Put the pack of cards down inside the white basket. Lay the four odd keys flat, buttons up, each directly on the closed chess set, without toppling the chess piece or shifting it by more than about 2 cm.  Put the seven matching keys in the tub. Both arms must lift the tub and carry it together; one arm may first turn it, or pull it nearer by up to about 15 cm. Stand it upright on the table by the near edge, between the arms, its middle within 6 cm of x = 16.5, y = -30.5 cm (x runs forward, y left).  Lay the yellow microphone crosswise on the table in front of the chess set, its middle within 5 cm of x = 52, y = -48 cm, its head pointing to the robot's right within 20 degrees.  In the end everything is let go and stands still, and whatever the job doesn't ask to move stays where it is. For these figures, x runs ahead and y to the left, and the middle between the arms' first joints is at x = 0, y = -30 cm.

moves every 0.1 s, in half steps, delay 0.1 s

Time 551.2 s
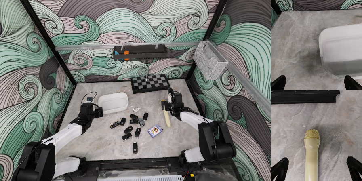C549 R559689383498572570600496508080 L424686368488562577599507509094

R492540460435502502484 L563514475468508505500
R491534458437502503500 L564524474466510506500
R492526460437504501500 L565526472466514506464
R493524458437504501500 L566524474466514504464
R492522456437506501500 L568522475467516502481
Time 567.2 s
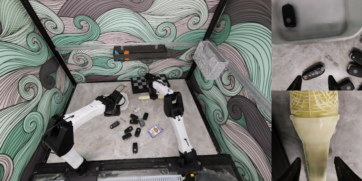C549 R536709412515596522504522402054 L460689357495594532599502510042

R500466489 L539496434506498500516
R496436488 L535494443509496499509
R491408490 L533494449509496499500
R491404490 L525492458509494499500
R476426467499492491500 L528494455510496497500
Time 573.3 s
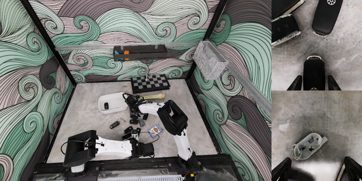C549 R502709377503588548600494503085 L495712308499593538600501501037

R464470527522434526500 L498504499499500502490
R461466528525434525500 L498486499499500502490
R459464527528434526500 L498466499497500501490
R459460529533436526500 L489442513
R462460526535436526500 L483420526500498500490
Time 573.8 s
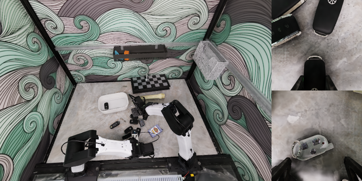C549 R502712379482586548594500535085 L494711308498593537600502500033

R465466525534442524500 L478408545
R465468525532448523500 L474408554502498494490
R466474521527460519500 L466422560501498496490
R467482519521472517500 L463432561
R468484515516480515500 L464436563501500498490
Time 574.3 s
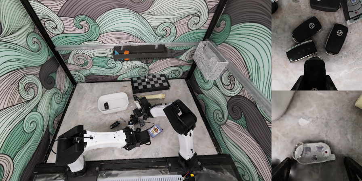C549 R501712381464578551582500558085 L487700320495593536600503506033

R473492513512486513500 L466436564
R479492511510488513500 L467438567501500496490
R479488509510488513500 L467440567
R482488508508490512500 L469442569504502495490
R483488506509490510500 L469444569505502493490
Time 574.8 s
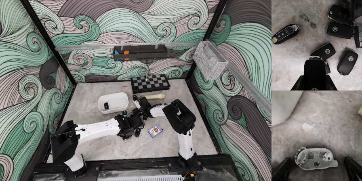C549 R499713382462577552580500560085 L478695334493594534599504510033

R484488507509490510500 L470446570505500493490
R484488507506490511500 L470446572505500493490
R486490508507492509460 L471448574505502493490
R489490506505494509460 L469454574507502494490
R493492506504498506471 L469462574504502495490
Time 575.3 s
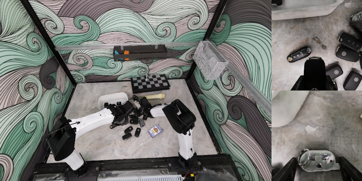C549 R498712383458574552578501563058 L469689349492594534599503514033

R497494503503500503481 L471468574503502497490
R499478504502500501481 L472472577503502497490
R501462503502500501481 L470476576503500497490
R505442515500502500490 L470478576
R507420531502506501490 L471478579506500496490
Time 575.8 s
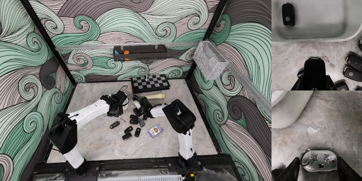C549 R498712382457575551577502563058 L459688363491594533598503518033

R510406557504510501490 L471482581506500496490
R515406572506512502490 L472484583506500496490
R522420575502514501490 L471488585508502497490
R525440572498514499490 L473490586508502497490
R527458569495514496490 L473494584508502497490
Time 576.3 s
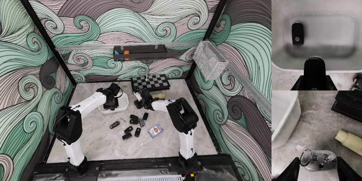C549 R501697397459571557582501557058 L450690377489595531598504521033

R525476568493514495490 L475496587510502495490
R526490564491516494490 L479498580510502495490
R528488565491518494490 L482498573510502495490
R531484570493518495490 L497490552510502495490
R532480573495520496490 L507482537510502495490
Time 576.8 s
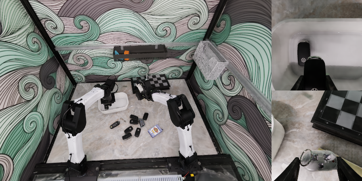C549 R504694412464572559586501551058 L443695389489595530597504523033

R534482573494522498490 L514474525510504495490
R533486569494522498490 L517472524511502494490
R525492546494518498490 L515474521510502495490
R524494537494516498490 L514474520510502495490
R520496531493514497490 L512478520510502495490
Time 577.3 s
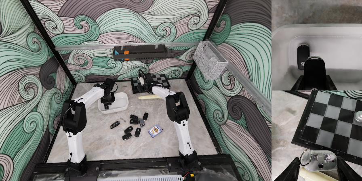C549 R508691425468572562590501544058 L443694390490595531597503522033

R518492537494514498490 L508484512508500497490
R519492533496514499490 L506490507
R519494518496512499490 L503492503
R516496515496510499490 L501492503
R513494516496510499490 L500494500
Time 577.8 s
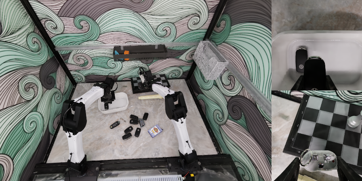C549 R510691431471572562591501541058 L444693392491594534598501522033

R512490520498510499490 L500494500
R514492518496510499490 L500494500
R515492517496510499490 L500494500
R514492518496510499490 L500494500
R513494511496510499490 L500494500
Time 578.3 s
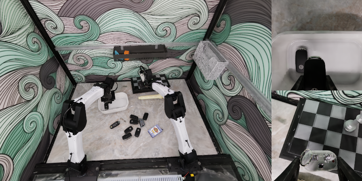C549 R511691435472572563592502540058 L444693392491594534598501522033

R510496506496508499490 L500494500
R509496499496508499490 L500496500
R508494501498508499490 L500496500
R508494501498508499490 L500496500
R508492501498508499490 L500496500
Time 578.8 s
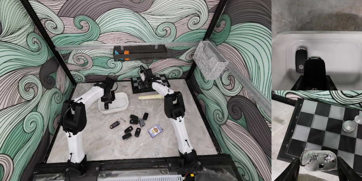C549 R511691436473573562592502539058 L444693392491594534597501522033

R507492503500506500490 L500496500
R504492501
R504498501
hold
hold
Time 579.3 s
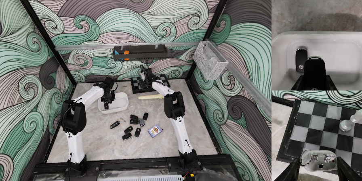C549 R512691436474573563593502536058 L444692392491593535597501522033

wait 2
R497516512 L501524498
R496534522 L503550499499502502490
R494546526 L501576496
R494554521 L500598494
R494540515 L501596496
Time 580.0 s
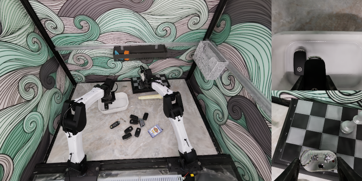C549 R512697439475575562593502535058 L444697392492593536597500522033

R492518516 L503592499
R492502516506498502490 L503580499
R491496518507498503490 L500572494492500503490
R492496514506498502490 L499564491492500503490
R494500509 L498562489492500503490
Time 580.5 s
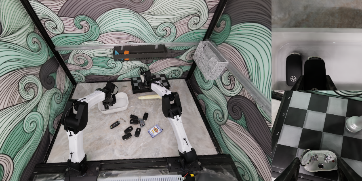C549 R512700440475575562593502535058 L445703394493592538597498522033

R495502507 L498560484490502505490
R495502507 L498558484490502505490
R495502507504498501517 L497556481490502505490
R496500505504498501517 L497554481488502504490
R497500503503498499514 L497554481487500506490
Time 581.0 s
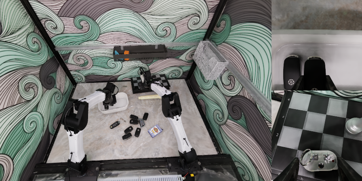C549 R512700441475574563593502535073 L445705394493592539597498522033

L497552481488500504490
R501504498 L496544483490502505490
R499504497 L497528486492500503490
R501488492 L500508496497500501514
R503474486 L502500501500500500510
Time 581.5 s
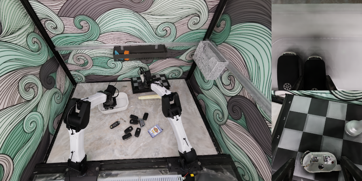C549 R512700441475573563593501536073 L444711392491594534597501522035

R506450479 L501476503502500501506
R510426469 L499454502
R511416466 L503426499500502500500
R509404471 L506398496
R507410477 L507388494502504501500
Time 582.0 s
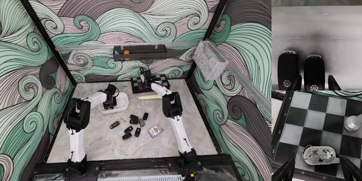C549 R512696438475575562593501536073 L445707392491594533598502522042

R505434481 L517384479500508500500
R505456481 L525388465497510501500
R505468481 L526402454495512502500
R505468483 L533414444493514502500
R504466484 L537424437493514502500
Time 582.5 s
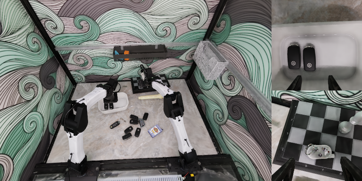C549 R513692438475574562593501536073 L451692388493594533599502516042

R504462484 L545440429493516502500
R504462489 L551448425494516500500
R500466494 L551462425494516500500
R501482498 L548478422494516500500
L546494421492514499500
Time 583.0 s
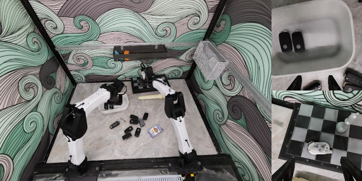C549 R513685436475573564593501536073 L462686376495595530600504503042

R501514498 L546502421492514499500
R500514500 L548502426493514497509
R500512500 L549502429495514496509
R500510500 L552502432496514494505
R499510502 L553504435497514492500
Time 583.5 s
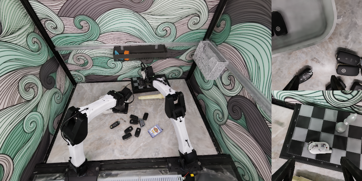C549 R513686436475573563593501536073 L473691362496597524599507490050

R499510502 L555506438497514492500
R499510502 L555506438497514492500
R499510502 L555506438497512492500
R499510502 L556506438497512492500
R499508502 L555508438497510492500
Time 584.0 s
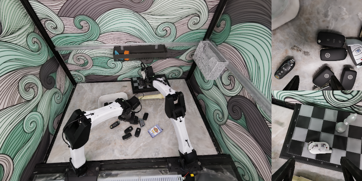C549 R513686436475573563593501536073 L483696350499598522597506478050

R499508502 L551510441497510492500
R499508502 L535508456496506494500
R499508502 L530506462496502494500
R499508502 L526504467495502496500
R499506502 L524508466
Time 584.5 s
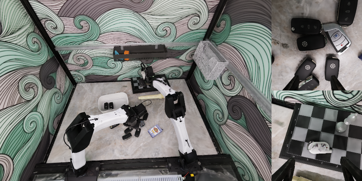C549 R513687436475574563593501536073 L493698341504598522596503471050

L522510466494502500500
R499496502 L512510475
R499494502 L510506480
R499494502 L508502484496498499500
R499494502 L509502482
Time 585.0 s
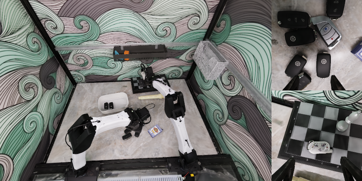C549 R513688436475574562593501536073 L496699337504598521595502469050

R499494502 L512502481496500499500
R499494502 L512502481
R499494502 L509502482496500500500
L508502486
L504500491
